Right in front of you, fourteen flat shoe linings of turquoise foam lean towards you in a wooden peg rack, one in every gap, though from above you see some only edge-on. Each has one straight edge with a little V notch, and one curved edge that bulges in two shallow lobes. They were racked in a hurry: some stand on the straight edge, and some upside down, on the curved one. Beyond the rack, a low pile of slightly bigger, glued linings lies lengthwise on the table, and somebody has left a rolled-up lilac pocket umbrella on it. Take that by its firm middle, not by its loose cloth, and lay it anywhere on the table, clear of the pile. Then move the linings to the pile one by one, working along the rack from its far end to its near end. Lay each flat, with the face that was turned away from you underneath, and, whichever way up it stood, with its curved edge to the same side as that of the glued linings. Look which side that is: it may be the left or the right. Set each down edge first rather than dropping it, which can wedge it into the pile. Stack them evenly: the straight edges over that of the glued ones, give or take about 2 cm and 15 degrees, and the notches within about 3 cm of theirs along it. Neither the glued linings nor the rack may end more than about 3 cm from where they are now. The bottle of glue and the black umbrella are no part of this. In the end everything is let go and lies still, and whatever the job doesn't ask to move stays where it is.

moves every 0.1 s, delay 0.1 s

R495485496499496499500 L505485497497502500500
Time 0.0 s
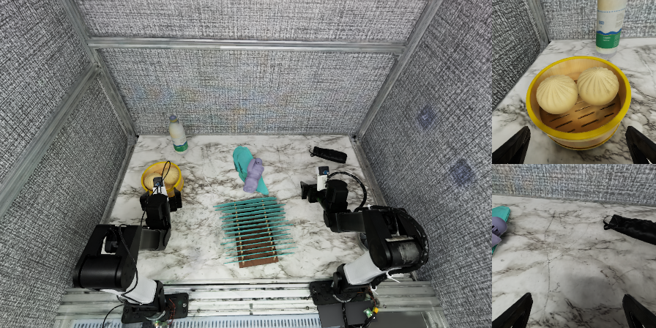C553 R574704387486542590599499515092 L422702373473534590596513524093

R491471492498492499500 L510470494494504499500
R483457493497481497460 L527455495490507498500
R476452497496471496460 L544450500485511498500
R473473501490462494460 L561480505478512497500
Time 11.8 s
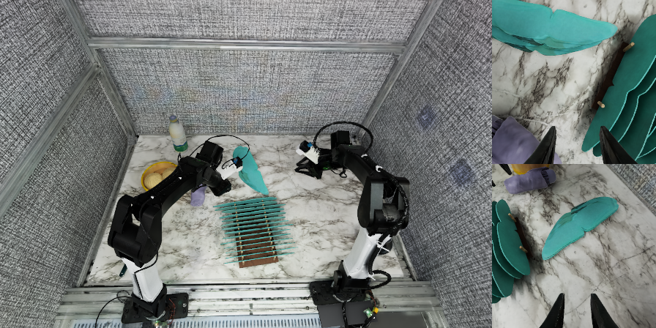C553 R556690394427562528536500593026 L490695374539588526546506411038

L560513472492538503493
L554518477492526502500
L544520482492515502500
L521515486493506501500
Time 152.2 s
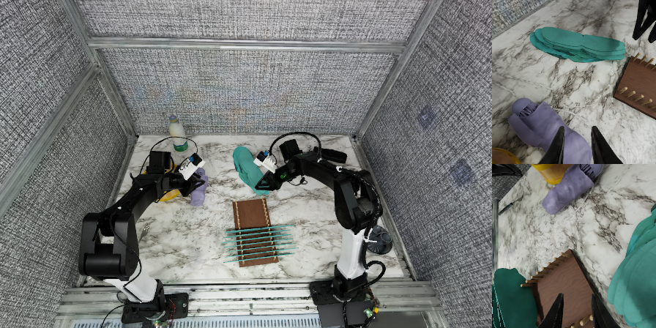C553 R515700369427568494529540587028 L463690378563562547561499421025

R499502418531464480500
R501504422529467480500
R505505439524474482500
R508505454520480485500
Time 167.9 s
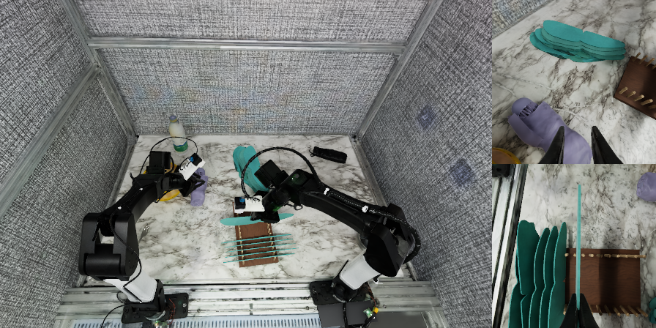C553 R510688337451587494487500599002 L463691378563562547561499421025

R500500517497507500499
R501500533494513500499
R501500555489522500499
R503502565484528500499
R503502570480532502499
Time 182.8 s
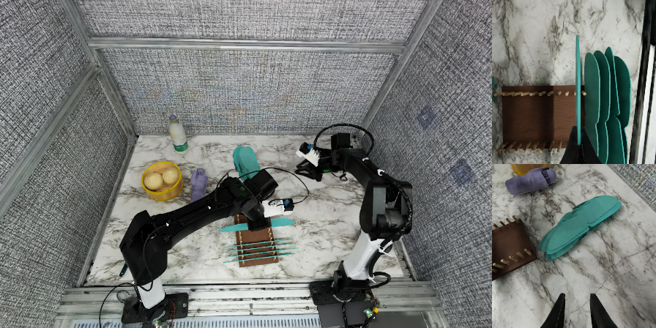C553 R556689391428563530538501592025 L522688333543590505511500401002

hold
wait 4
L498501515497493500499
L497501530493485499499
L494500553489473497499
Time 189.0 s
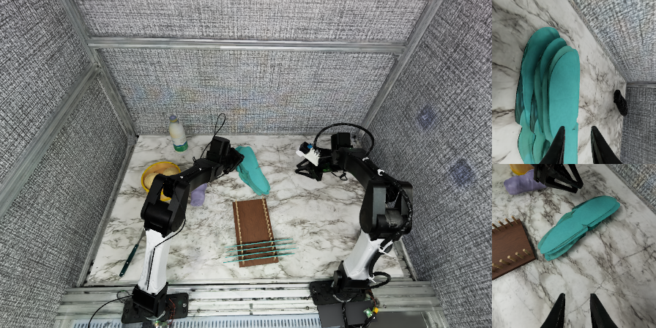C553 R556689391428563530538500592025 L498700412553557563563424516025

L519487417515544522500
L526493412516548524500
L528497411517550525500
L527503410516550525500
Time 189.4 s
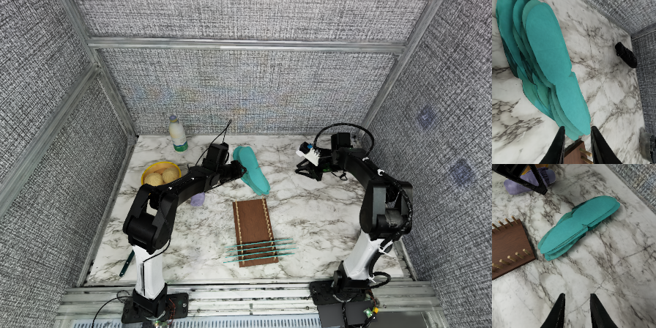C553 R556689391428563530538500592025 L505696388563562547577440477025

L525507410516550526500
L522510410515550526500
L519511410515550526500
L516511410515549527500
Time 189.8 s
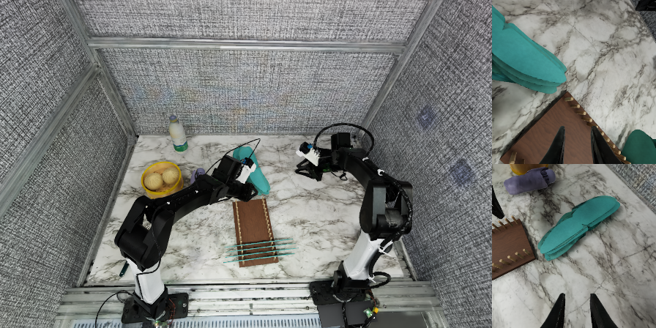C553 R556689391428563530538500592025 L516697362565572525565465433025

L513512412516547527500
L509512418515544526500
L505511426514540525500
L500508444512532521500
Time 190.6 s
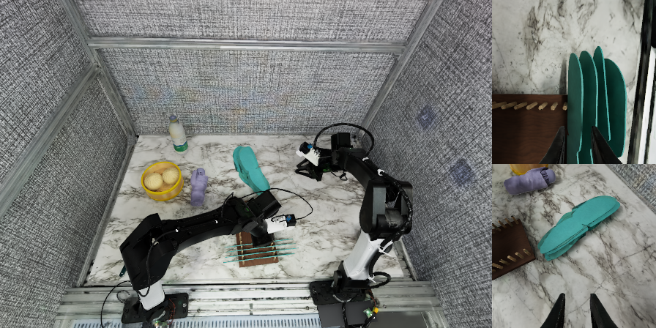C553 R556689391428563530538500592025 L526701325544590504512499401025

L493499498502502503500
L494499498
L495498498
L496498498
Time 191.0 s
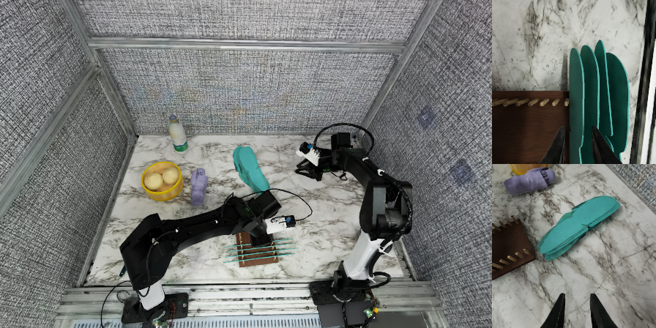C553 R556689391428563530538500592025 L525701326542591505511500401025

L497497498
L498497499
L499497499
hold
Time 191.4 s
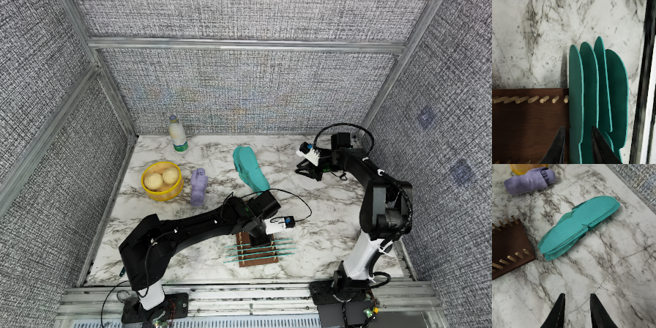C553 R556689391428563530538500592025 L524700325542591505511501401025

hold
L499502500
L499502500
L499502499
L500502499
L499502499
L499502500
L499502500
L500502499
L500513500
L500524501499499500500
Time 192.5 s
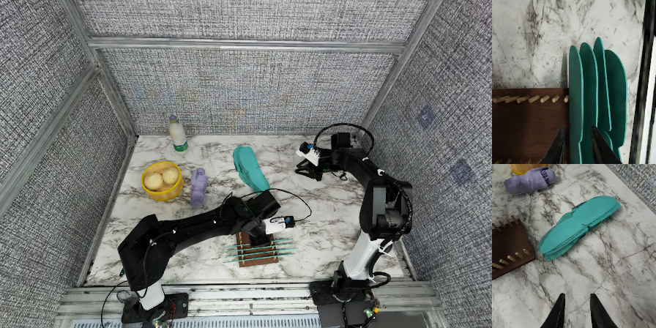C553 R556689391428563530538500592025 L524701325542591505511501401025

L500531503
L503531505
L506527508
L506523509
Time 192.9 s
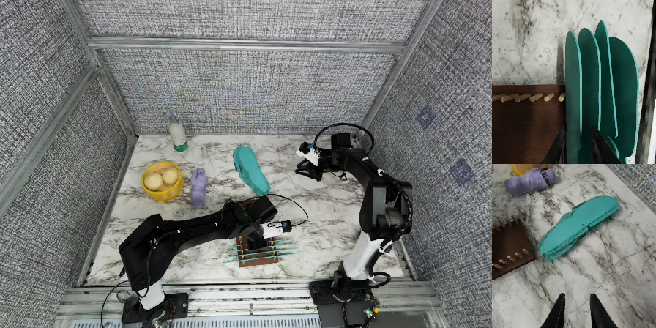C553 R556689391428563530538500592025 L523709324541591505511500401025

L505516508500499499476
L504512505500499499476
L503505504500500499492
L502502501
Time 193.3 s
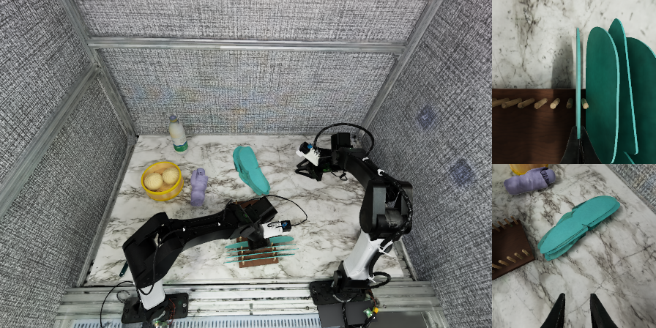C553 R556689391428563530538500592025 L523710326542590507512502401001

L502490502
L501479502
L502462503
L503448504
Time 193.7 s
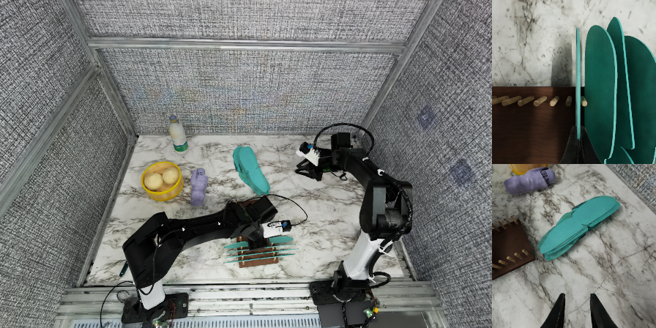C553 R556689391428563530538500592025 L523707326541591506512501401002

L501442507
L498445509
L495466506
L494485501496500502500
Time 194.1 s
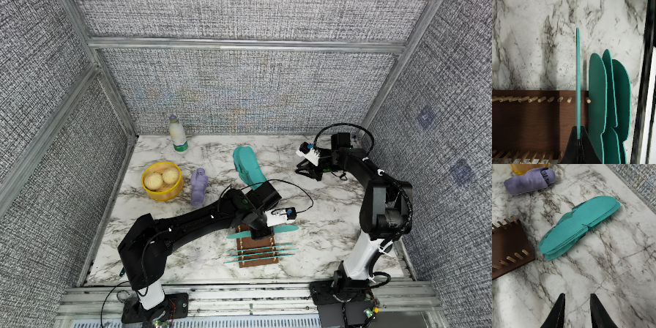C553 R556689391428563530538500592025 L525690331544590509513504401002

L495498496496501502500
L499498496497501501499
L502496499
L503495500
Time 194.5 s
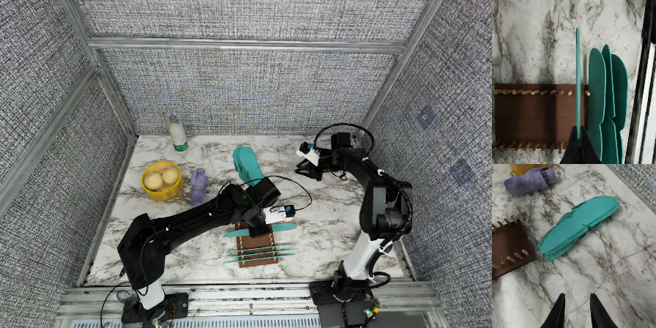C553 R556689391428563530538500592025 L523691329540591506513501401002

L504495501
L504497501
L502500501
L501502501
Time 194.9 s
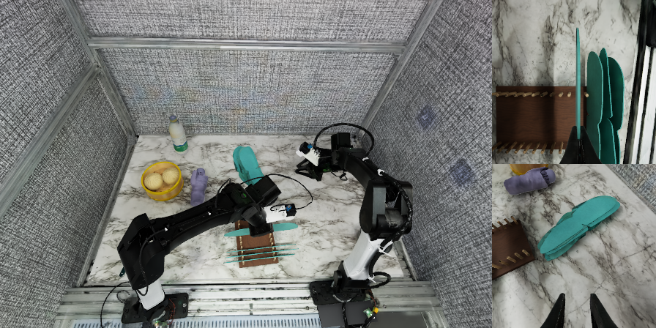C553 R556689391428563530538500592025 L524689329542590506512501401002

L500503501
L500503501
L500503500
L500503500
L500503500
L500502500
hold
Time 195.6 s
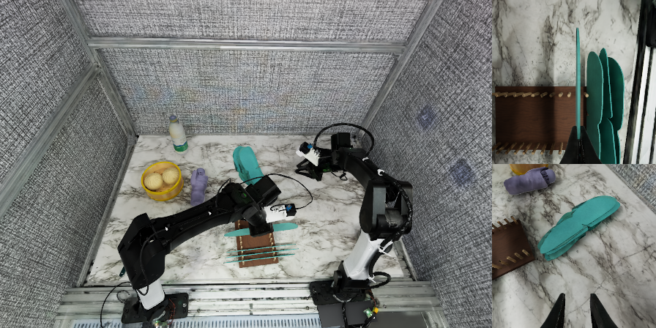C553 R556689391428563530538500592025 L524689329542591505512500401002

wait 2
L498500516496493499499
L495501531493485498500
L492500553488474496500
L489499564485466495499
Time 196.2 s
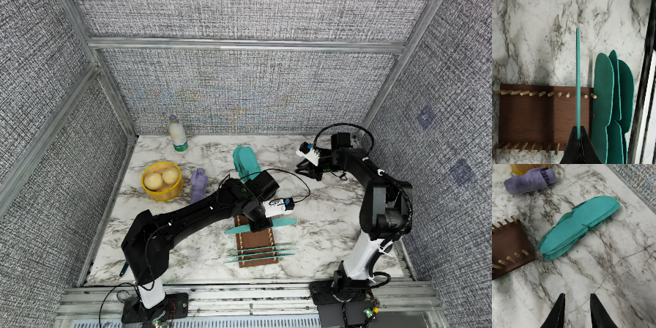C553 R556689391428563530538500592025 L522690339542590506523496403002

L489498568482461492500
L489497567480459489500
L490498565479458486500
L491497564479457483500
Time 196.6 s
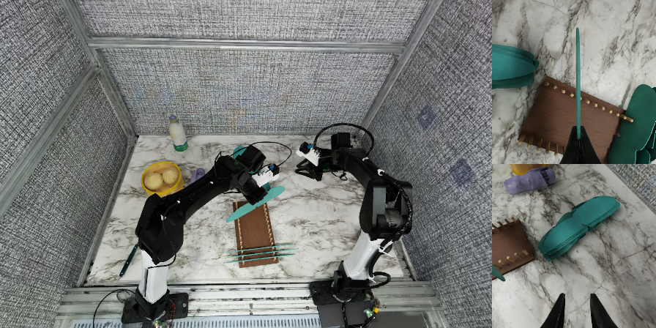C553 R556689391428563530538500592025 L518690364547587511559478422002

L492496564480456480500
L494495565482456478500
L496492566485456475500
L498490567489455473500
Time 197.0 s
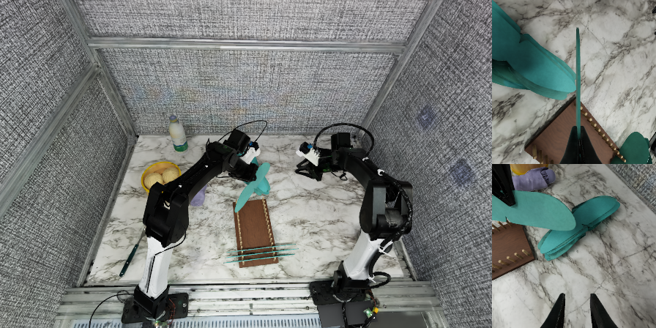C553 R556689391428563530538500592025 L513691385556581520580455459002

L498488567493455472500
L498486569496455471500
L497489567499456471500
L493494566500456472500
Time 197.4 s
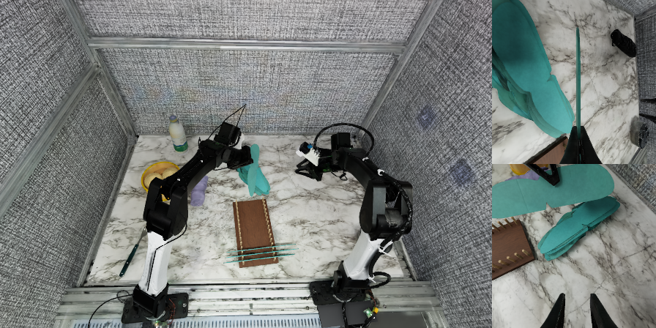C553 R556689391428563530538500592025 L511687404562567542575434496002

L493512551501465479500
L494526539502473484499
L496536524502483490500
L497539517502489494499
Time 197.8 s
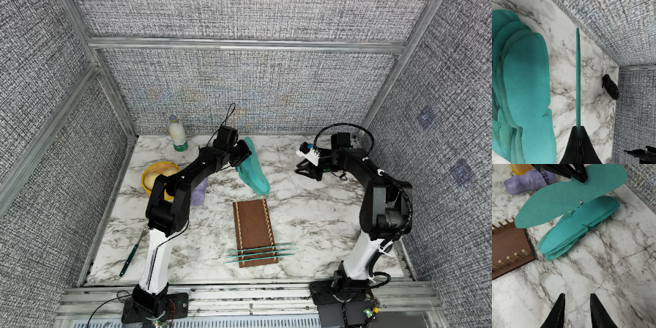C553 R556689391428563530538500592025 L510695414559558556561423516002

L498531513503493496499
L498524510504495497500
L498516509505495498500
L497513508504496499500
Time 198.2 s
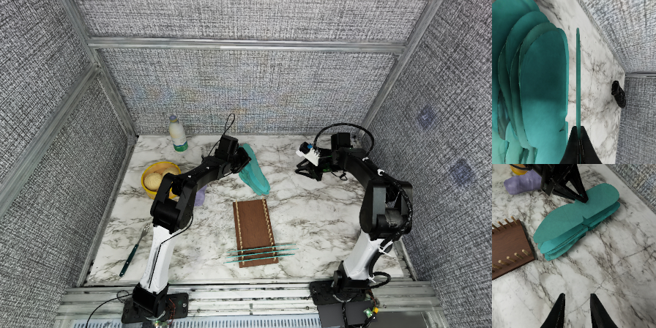C553 R556689391428563530538500592025 L510705416558557558559421518002

L497510507503496499499
L497508506503496499500
L496507504502496500499
L496507504501496500499
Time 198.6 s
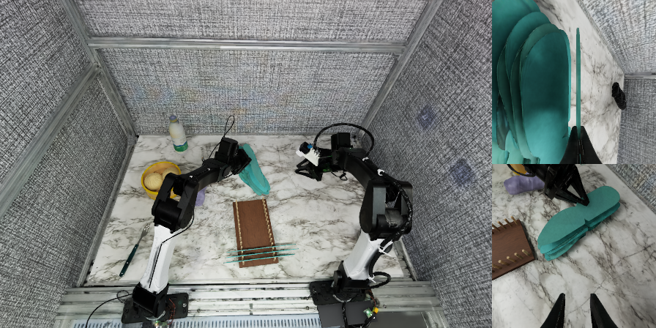C553 R556689391428563530538500592025 L510706417559555559558420516002

L496506504501496500499
L496507503501496500500
L496507503501496500500
L496506502
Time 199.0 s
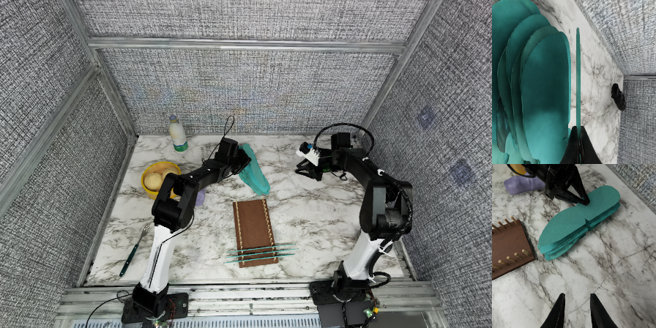C553 R556689391428563530538500592025 L510707417558554561558420517002

L498504502
hold
hold
hold
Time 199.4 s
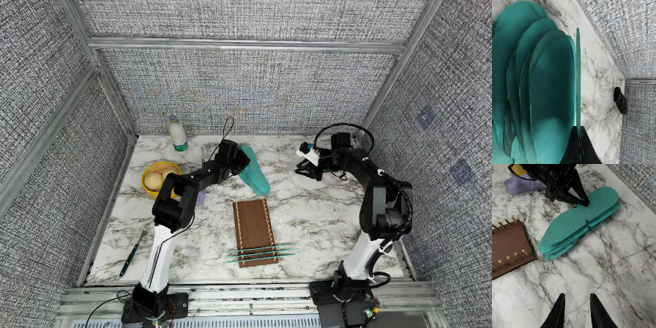C553 R556689391428563530538500592025 L509708418556554563557420518002

hold
hold
L500495499500501500525
L501490499501501500525
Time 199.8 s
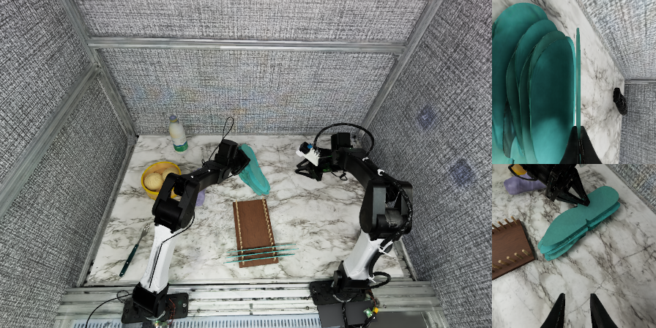C553 R556689391428563530538500592025 L509708418556554563557420518009

L493483497501500500517
L486477495502499499500
L472469491502497499500
L461454490503495499500
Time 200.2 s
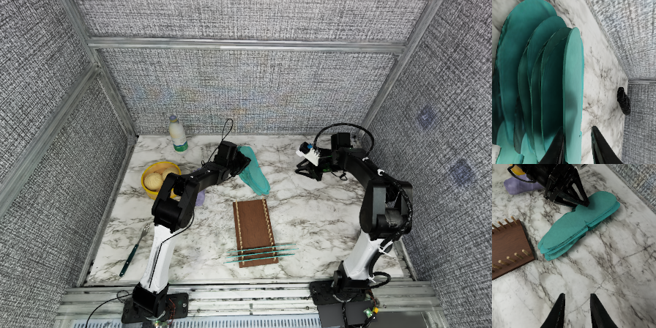C553 R556689391428563530538500592025 L505712415554558561558422522025

L476446472510508504500
L495448451515522510500
L514460429517536517500
L526469419518545521500
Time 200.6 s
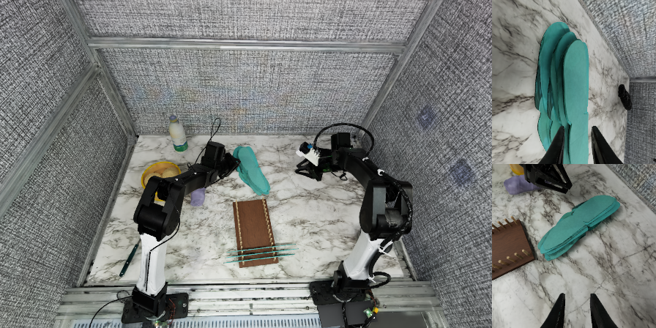C553 R556689391428563530538500592025 L496702404555558561566426511025

L533478414518549523500
L534484411518551524500
L532490410518551525500
L530494410518551525500
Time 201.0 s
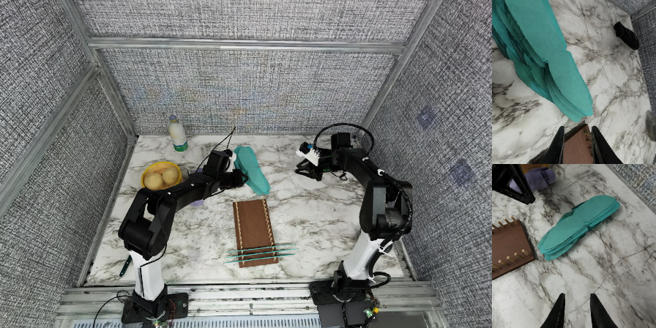C553 R556689391428563530538500592025 L507699379564565541577444468025

L527496409517551525500
L525497409517550525500
L522497411517549526500
L518499412517548526500
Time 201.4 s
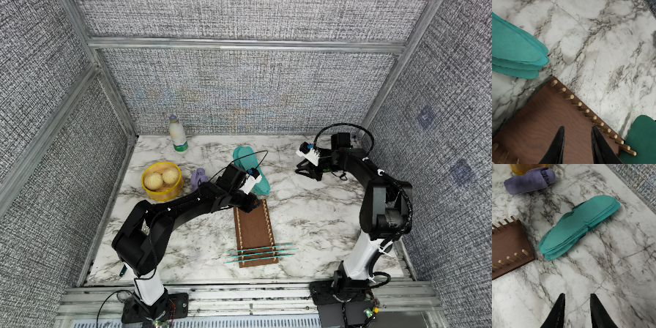C553 R556689391428563530538500592025 L518700352563575520560470426025

L514499418516544525500
L511496426516541524500
L508490444514533518500
L505486459512527514500
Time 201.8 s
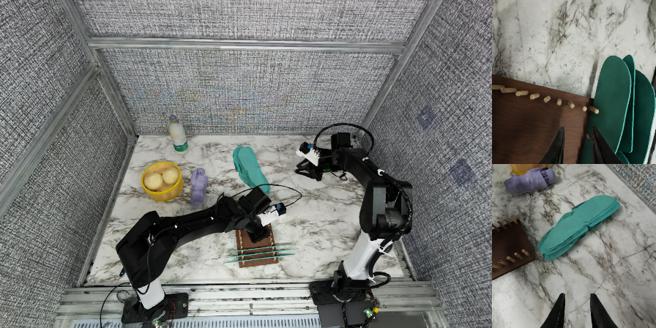C553 R556689391428563530538500592025 L526704326548588505526492404025

L499487479508516509500
L495489491505509505500
L495490497503505503500
L496490497502503501500
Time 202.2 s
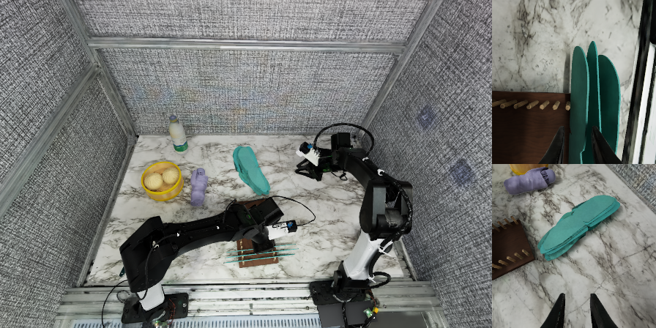C553 R556689391428563530538500592025 L526703322542590505514499401025

L498489497501503500500
L498489497
L499488497
L501488498
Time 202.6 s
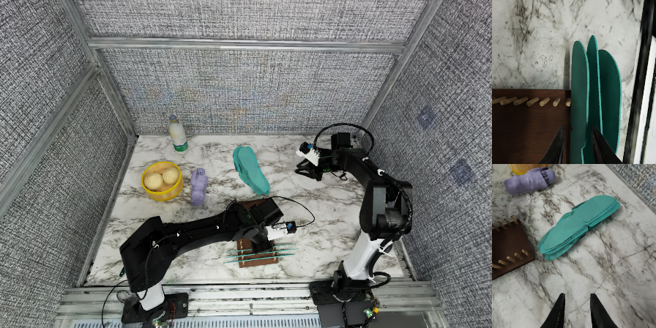C553 R556689391428563530538500592025 L525703321540591505513500401025

L502489499
L502493500
L501498499
hold
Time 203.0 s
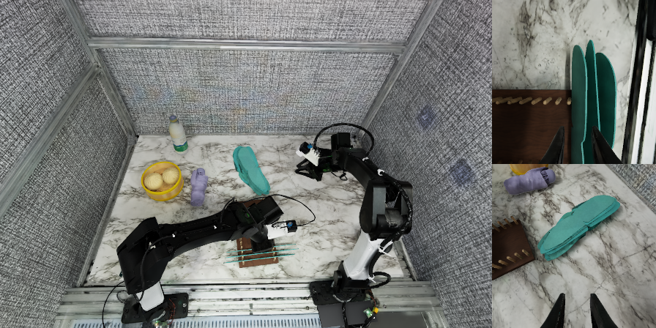C553 R556689391428563530538500592025 L525700322542591506512501401025

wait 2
L501512498
L501524497
L500533499
L499538500
L502533503
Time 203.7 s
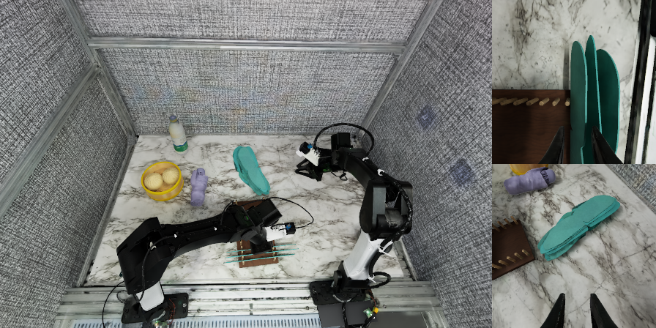C553 R556689391428563530538500592025 L525705321543590506512501401025

L503530504
L502524503499500501475
L500519501499500502475
L498513500499500502491
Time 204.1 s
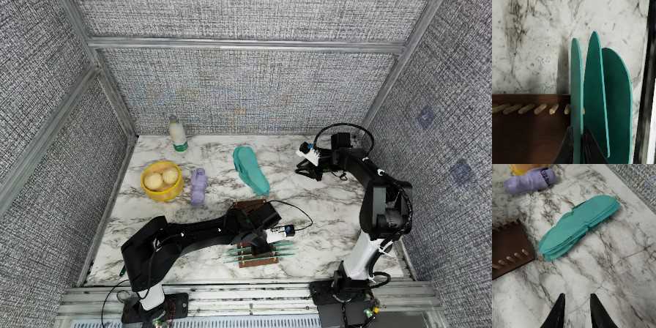C553 R556689391428563530538500592025 L526709322544590506512501401001

L497509500
L497497500499500503500
L497486501499500503500
L498469502
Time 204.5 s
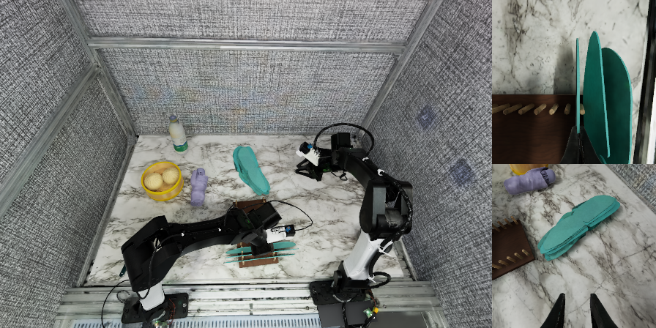C553 R556689391428563530538500592025 L526707322543590506512501401001

L498456503
L494453505
L491455508
L489475506498499503500
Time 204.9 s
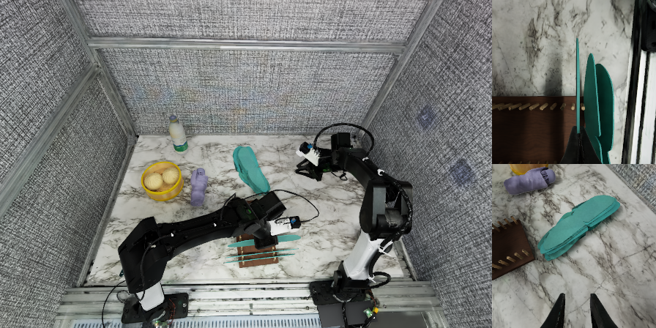C553 R556689391428563530538500592025 L528691324545589507511502401001

L489493502497500504500
L490505497497500505500
L494506497497500504500
L497504499
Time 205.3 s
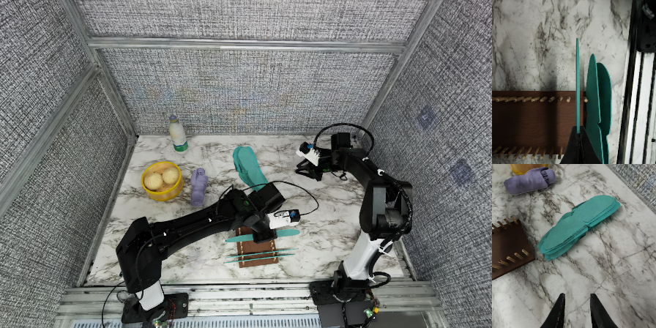C553 R556689391428563530538500592025 L526689324543590506512501401001

L499503501
L500503501
L500503502
L500504502
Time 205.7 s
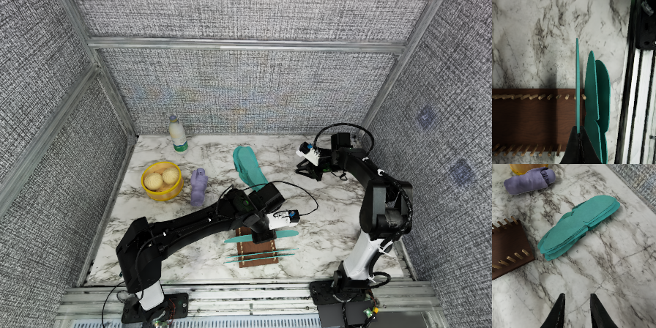C553 R556689391428563530538500592025 L525689324542590505512500401001

L500503501
L501503501
L501503500
L501503500
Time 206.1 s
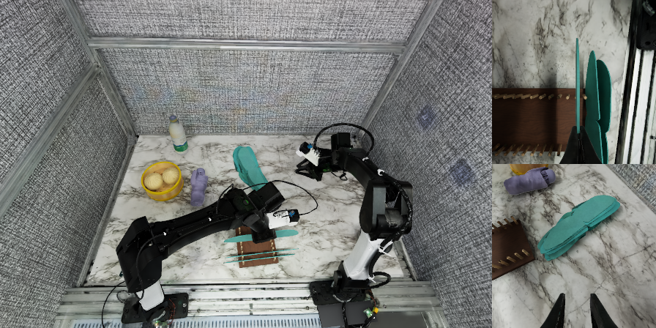C553 R556689391428563530538500592025 L525689325542591505512500401002

hold
hold
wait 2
L497500515497493498500
L494500531493485497500
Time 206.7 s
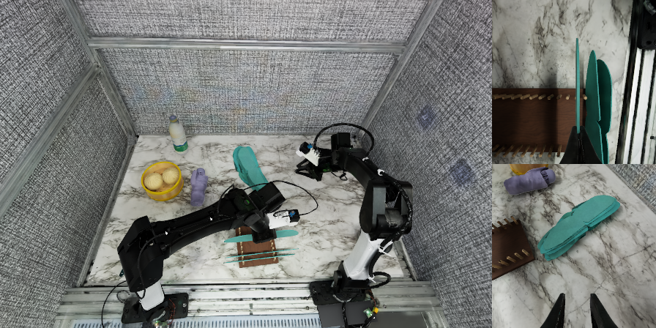C553 R556689391428563530538500592025 L525689325542591505512500401002

L490500555488475496500
L488499568485467495500
L486499571481463492500
L485499569479461489500
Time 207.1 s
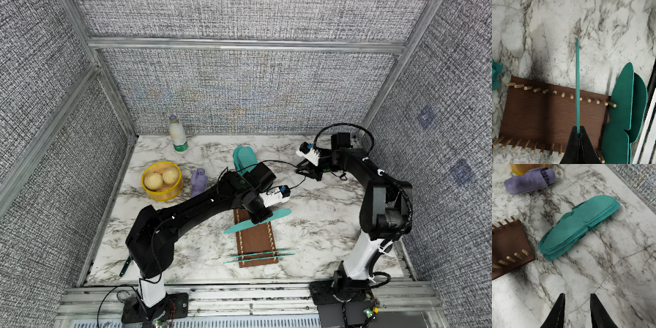C553 R556689391428563530538500592025 L521689348545589508541488409002

L486499566478459486500
L488498567478458483500
L490497567479457480500
L492495569481457477500
